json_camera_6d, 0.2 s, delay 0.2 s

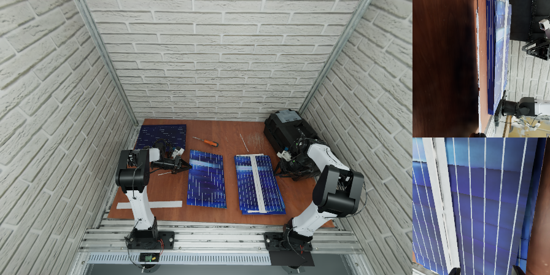R 372 191 852, -43 59 68, 90 28 32, 40. L -93 163 908, 94 21 27, 34 -58 -74, 2. Camera 878, 0 -64 -77
{"right": {"position": [0.372, 0.191, 0.852], "rotation": [0.001, -0.755, 0.656, 0.903, 0.282, 0.323], "gripper": 0.040}, "left": {"position": [-0.093, 0.163, 0.908], "rotation": [-0.006, -0.784, 0.621, 0.342, -0.585, -0.736], "gripper": 0.002}}

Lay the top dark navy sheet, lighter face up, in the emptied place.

{"right": {"position": [0.372, 0.191, 0.852], "rotation": [0.002, -0.754, 0.657, 0.903, 0.283, 0.323], "gripper": 0.040}, "left": {"position": [-0.097, 0.188, 0.926], "rotation": [-0.011, -0.752, 0.659, 0.298, -0.632, -0.716], "gripper": 0.001}}
